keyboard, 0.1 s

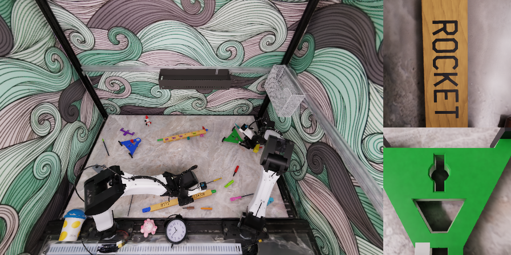R 342 870 632, -48 76 43, 65 -1 76, 57. L -3 870 280, 35 93 9, 24 0 -97, 47. Camera 896, 1 76 65, 100 -1 0

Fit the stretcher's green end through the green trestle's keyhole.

R> x1 L> x1
